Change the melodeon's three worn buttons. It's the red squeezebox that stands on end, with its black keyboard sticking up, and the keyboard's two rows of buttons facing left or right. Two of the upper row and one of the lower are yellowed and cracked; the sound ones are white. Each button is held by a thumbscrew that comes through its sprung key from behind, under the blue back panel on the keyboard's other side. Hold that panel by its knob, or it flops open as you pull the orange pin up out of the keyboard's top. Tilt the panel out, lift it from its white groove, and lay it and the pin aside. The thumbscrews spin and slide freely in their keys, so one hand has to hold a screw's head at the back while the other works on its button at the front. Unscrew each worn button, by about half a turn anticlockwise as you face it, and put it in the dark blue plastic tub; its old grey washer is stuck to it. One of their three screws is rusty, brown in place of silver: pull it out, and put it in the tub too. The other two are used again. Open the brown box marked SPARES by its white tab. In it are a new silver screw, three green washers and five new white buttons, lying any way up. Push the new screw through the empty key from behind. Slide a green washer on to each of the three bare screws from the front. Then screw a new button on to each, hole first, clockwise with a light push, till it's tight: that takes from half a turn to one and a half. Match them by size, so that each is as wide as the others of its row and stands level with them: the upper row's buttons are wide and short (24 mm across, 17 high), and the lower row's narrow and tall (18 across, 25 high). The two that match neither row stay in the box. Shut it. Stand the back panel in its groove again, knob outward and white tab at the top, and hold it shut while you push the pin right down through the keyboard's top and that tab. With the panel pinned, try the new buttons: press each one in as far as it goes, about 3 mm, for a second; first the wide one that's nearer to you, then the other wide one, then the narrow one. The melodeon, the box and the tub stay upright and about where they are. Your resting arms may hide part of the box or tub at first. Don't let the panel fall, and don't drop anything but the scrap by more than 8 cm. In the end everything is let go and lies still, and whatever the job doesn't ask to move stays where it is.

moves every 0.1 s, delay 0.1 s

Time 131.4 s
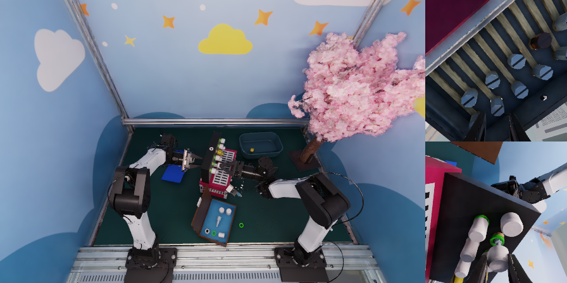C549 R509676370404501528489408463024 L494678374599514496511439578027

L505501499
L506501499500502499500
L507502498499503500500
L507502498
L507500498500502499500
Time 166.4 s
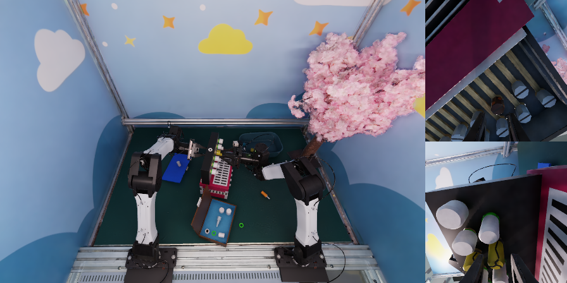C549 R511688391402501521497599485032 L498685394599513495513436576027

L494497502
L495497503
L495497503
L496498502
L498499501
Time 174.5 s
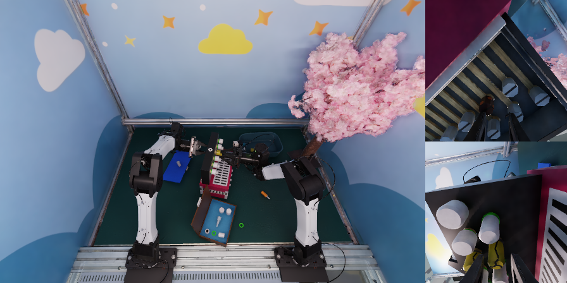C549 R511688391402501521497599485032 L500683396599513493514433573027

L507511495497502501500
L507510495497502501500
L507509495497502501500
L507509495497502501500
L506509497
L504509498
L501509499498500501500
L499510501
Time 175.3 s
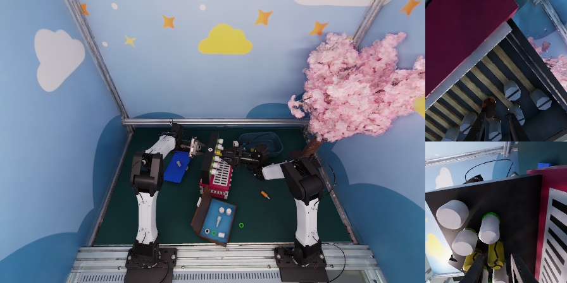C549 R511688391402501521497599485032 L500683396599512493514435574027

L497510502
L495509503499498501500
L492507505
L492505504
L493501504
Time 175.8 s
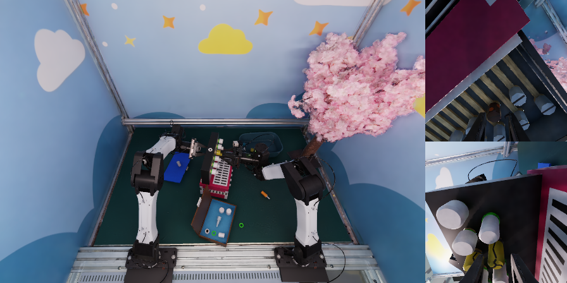C549 R511688391402501521497599485032 L500686396599513493514436575027

L494500504
L494499504
L493499504
L493499504
L495499503
L496499503
L496499503
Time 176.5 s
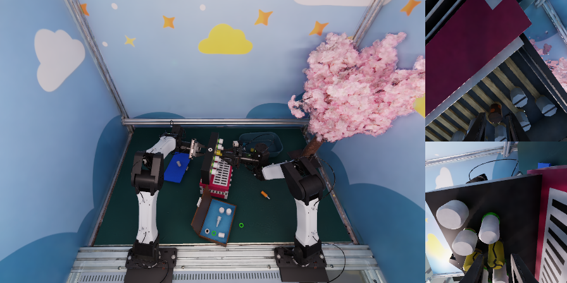C549 R511688391402501521497599485032 L499686396599513493514435575027

L497499502
L498499501
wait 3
L501500499
L502500498
L504500497499501500500
L506501494
L509500493498502501500
L510501492498502501500
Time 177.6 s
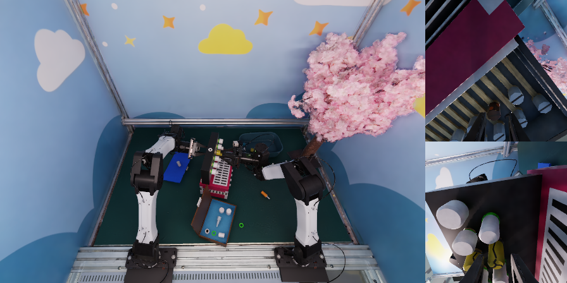C549 R511688391402501521497599485032 L498686397599513494513435575027

L509499493
L511498492499503500500
L511498492499503500500
L509498493
L507498494
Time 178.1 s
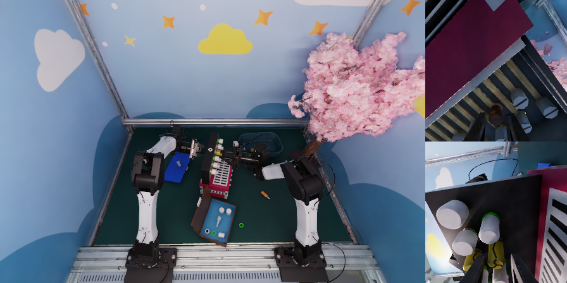C549 R511688391402501521497599485032 L500687395599513492515436575027

L505498495
L505498496
L505498496
L505498496
L505498496
L503498497
L501498498
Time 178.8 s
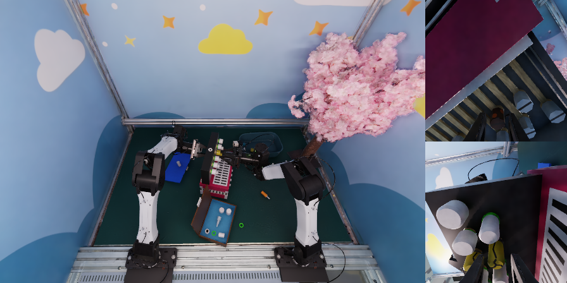C549 R511688391402501521497599485032 L502687395599513491516436575027

L500498499
L499498499
R500500500500499501469 L499498499500500500483
R500500500500499501469 L499498499500500500483
R501503500499500500484 L500498499500500500491
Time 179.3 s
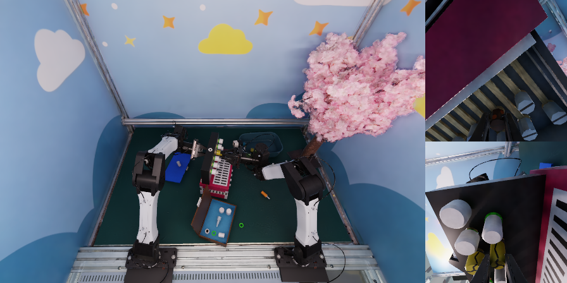C549 R511688391402500521497599485018 L502687394599513491516436575018

R501503501500500500484 L499499499500500500494
R501503501500500500484 L500499499500500500494
R501502501 L500499499500500500494
R500502501521500496490
R500502501542500491490 L501499499
R500502500561501488490
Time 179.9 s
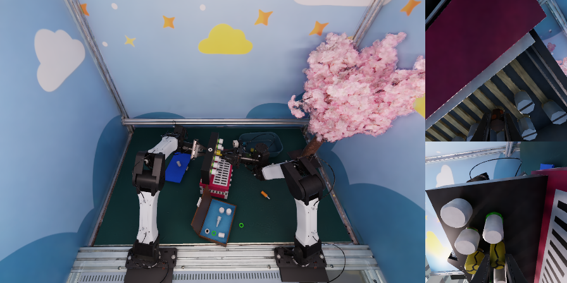C549 R511688391402500521498600493018 L502686394599513490516436575017

R501502501570501486490
R501502501575501485490
R501502501577501485490
R500502500578501484490
R500501500578501484490
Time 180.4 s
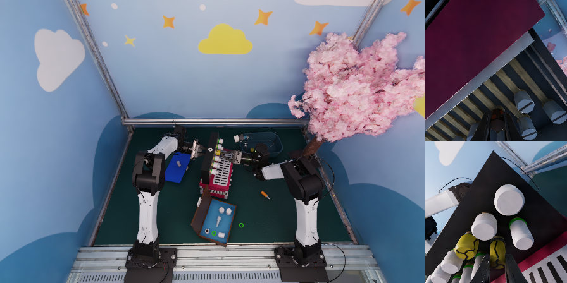C549 R512688393402499520515566574018 L502686394599513491516435575017

R500501500578501484490
R500501500578501484490
R500501499578500484490
R500501499579500484490
R500501499578500484490
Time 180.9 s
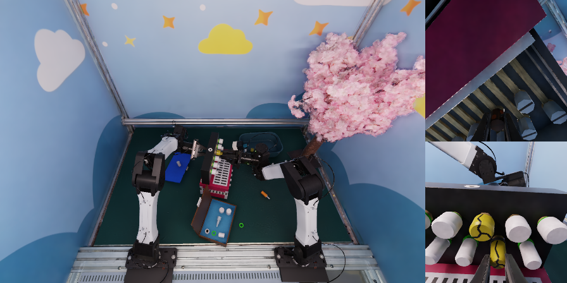C549 R512686394402500521520477595018 L502686394599514491516436575016

R500501499578500484490
R500501499578500484490
R500501499577500484490
R500502499577500483490
R500501499577500483490
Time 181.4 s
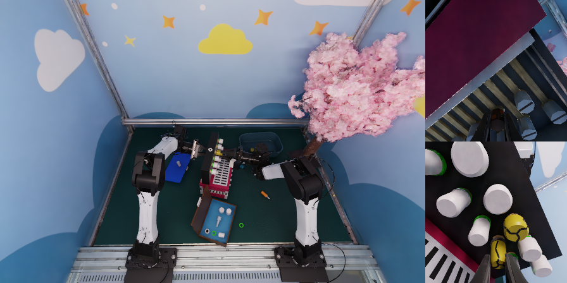C549 R512684394402500521508407536018 L502686394599514491516436575016

R501502498555500488490
R502502498533500492490
R504502498516499495490
R506502497507499497490
R508502496502499498490
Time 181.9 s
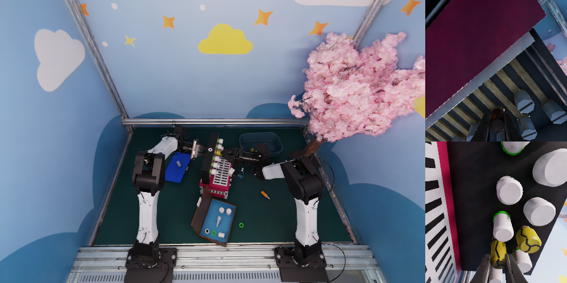C549 R512684393402500521498401489018 L502686394599514491516436575016

R510502495
R511502495
R512502495
R512501494
R510500494
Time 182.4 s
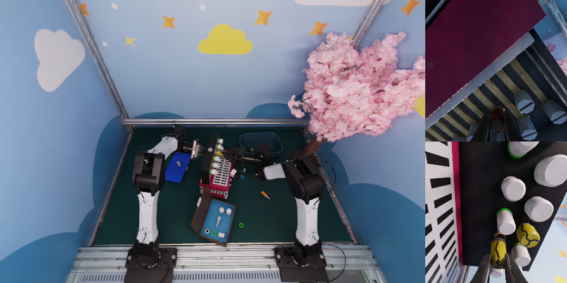C549 R515684392402500520498401487018 L502686394599514491516436575016

R508500495
R506499496
R504498496
R504498496
R504498497
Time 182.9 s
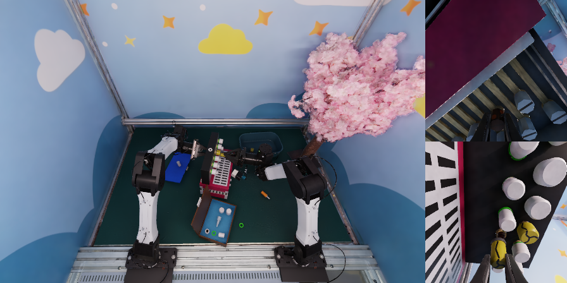C549 R516685392402500520498401488018 L502686394599514491516436575016

R503498498
R502498499
hold
R501502499
R500502500
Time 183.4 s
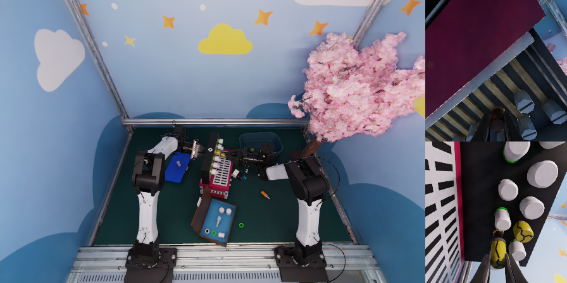C549 R517684391402501520497401489018 L502686394599514491516436575016

hold
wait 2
R507499500 L499500500
R514499499 L497500500
R514499501497502500490 L494500501499498500490
R510497504495503499490 L490500501
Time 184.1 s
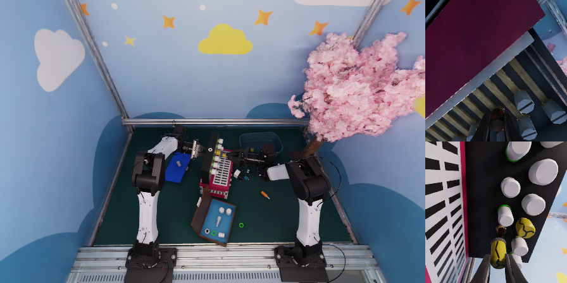C549 R519685391402502521496401490018 L502686394599514491516435575016

R505497506492504499490 L486500502498496500504
R505499509489505499490 L482500503497496500500
R508502514487507499490 L478500502496495500500
R510503518485509499490 L476500503496494500490
R512502522482511499490 L470500504496492500490
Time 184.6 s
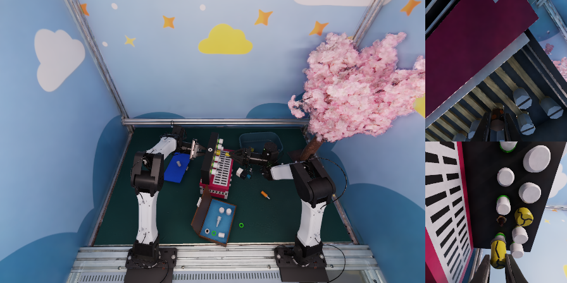C549 R523685393403505525494400500018 L500686395599514493515435575016

R514499525481513499490 L465500505495491500504
R517499527479515499490 L465500505495491499500
R519501528478516499490 L468501506496492499500
R521504528476516499490 L477501507499494500490
R522506528475516499490 L484500508501496500490
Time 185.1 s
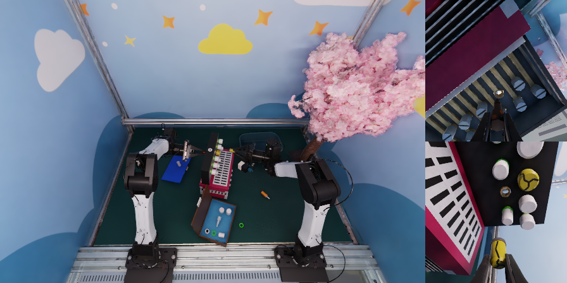C549 R529687401409515538494403523018 L491686395599513500508440580016

R523507527475517499490 L489499507502497500504
R523507526475517499490 L490499507503497500500
R523508525476517499490 L490500508504497501500
R523508524476517499490 L490500508504497501490
R524509523475517499490 L491500508503498501490
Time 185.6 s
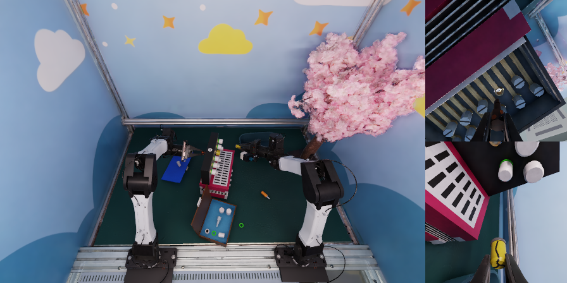C549 R538690410418530549499413550018 L490686394599513501507442581016

R524511521475517499490 L493500507503498501504
R524514520474517500490 L497500506503499501500
R524518519474517500490 L500501504
R524522518473517500490 L501502503
R524527518472518500490 L501502502501500501490
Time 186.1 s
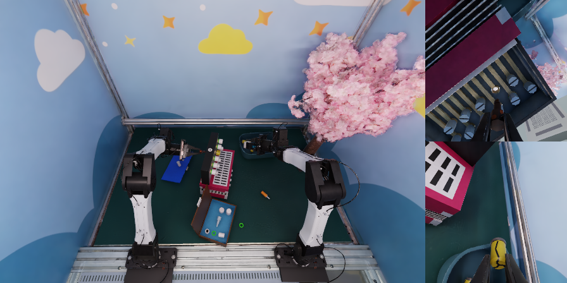C549 R549690419430545556511430570018 L487686396599513503505440580016

R524531516471518500490 L500502502500500501504
R523531515470518500490 L500502501
R523530513471518500490 L500503500
R523529512471518500490 L500506499499500501490
R523529510471518500490 L500506499498500501504
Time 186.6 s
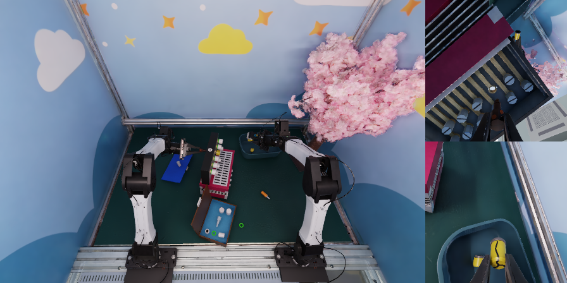C549 R558695426442561554527452583018 L487685397599513503506438578016

R523530509471518500490 L501505499
R522530507471518500490 L501505499
R522531505471518500490 L501504499
R521531503471517501490 L501504499
R521531501470517501490 L501504499
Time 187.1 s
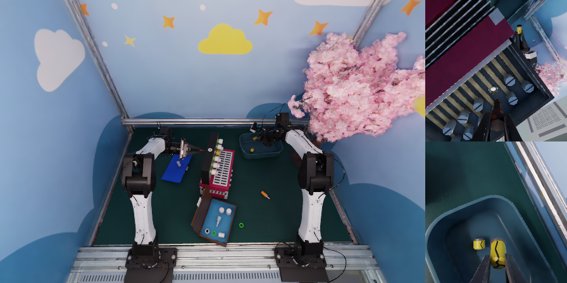C549 R566699431452574547542472586018 L487685397599514503506438578016

R519531499471517501490 L500504499
R518530497471517501490 L500504499
R512534492475513501490 L500503499
R508537489480509501490
R504538486483506501490
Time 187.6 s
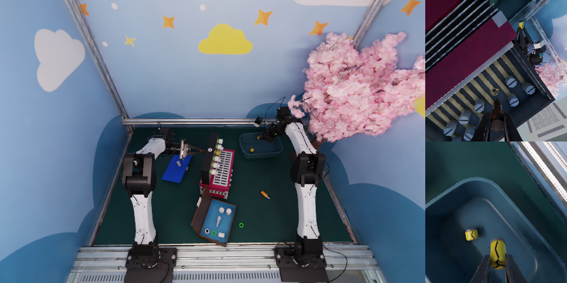C549 R574704434459584535558494581018 L487686397599514503506439579016

R502531491488504500490 L500500499500500499490
R500528496492503500490
R500525498495503500490 L500500500500500499504
R499524499496502501490 L500497501
R499525499496502501490 L500497501
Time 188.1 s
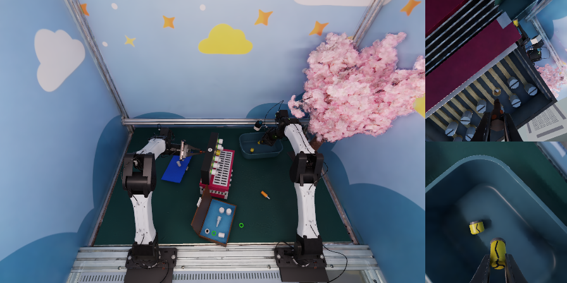C549 R575712431461588528560502580018 L487687396599514503506440580016

R499517503 L500497501501500499490
R499513504 L500497500
R499512503 L500497500501500500504
R499511502 L500498499
R499511501 L500498499
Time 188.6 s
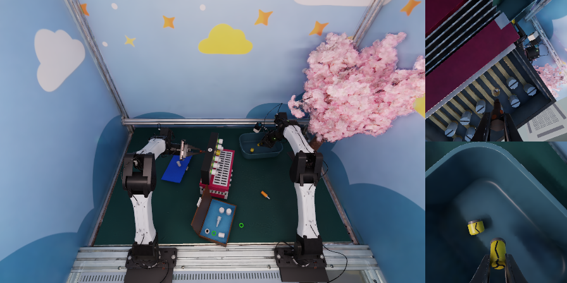C549 R575713431461587529561501580018 L487687397599514503506439579016

R499511501 L500498499500500500490
R499511501 L500498499
R499510501 L500498499500500500504
R499510501 L500498499
R499510500 L500498500
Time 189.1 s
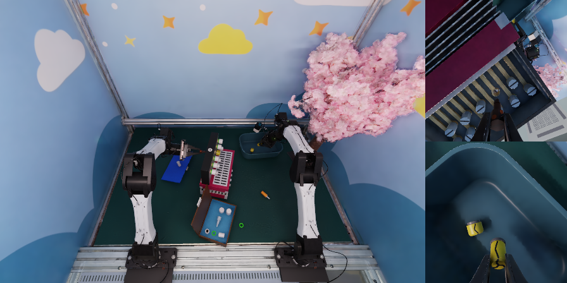C549 R575714432461587529561501579018 L487687397599514503506439579016

R499508499 L500498500500500500490
R499503500 L500497500
L500497500501500500504
L500497500
L500498500
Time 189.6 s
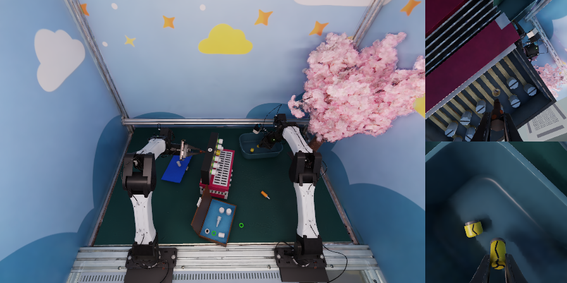C549 R575716432461588528562503579018 L487687397599514503506439579016

L500498500
L500498500
L500498500
L500498500
L500498500
L500498500
L500498500
hold
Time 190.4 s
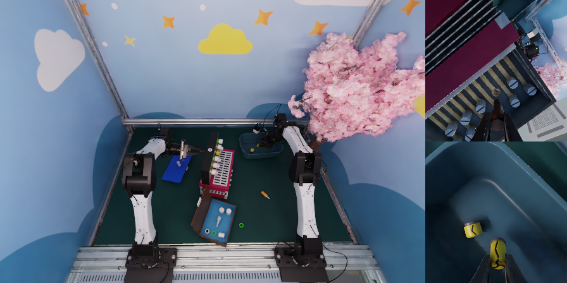C549 R575716432461588528562502579018 L487687397599514503506439579016

hold
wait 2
R500500499500499500522
R500500499500499500522
R500500499500499500518
hold
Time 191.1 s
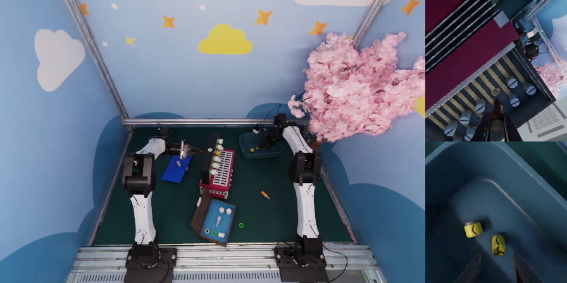C549 R575716432461588528562503579038 L487686396599514503506439579016

hold
hold
R500492500 L493500502500498500500
R500485500 L486500504499497500500
R500471500 L482500507500496500500
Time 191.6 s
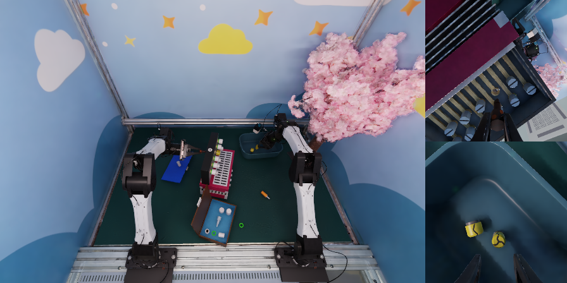C549 R575714432460587528561502579038 L487686397599514504505439579016

R500462498 L480499510501495501500
R500471495 L485499510501497501500
R502477484496503501500 L488499512502498502500
R506484474493505501500 L487501514502498503500
R509485472496509502500 L479505522501496506500
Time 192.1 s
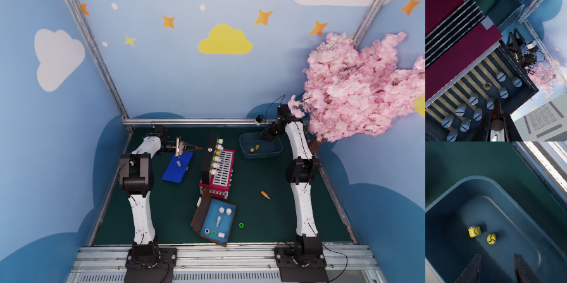C549 R574704432460587529561502579038 L482681400599514508503435576016

R512472477505512503500 L471511528500493509500
R512456499516511502500 L473516525499494509500
R512455510519511501482 L474510521499493510500
R511467508516511501482 L476503521500493512500
R510481499510510502490 L478500520501493512500
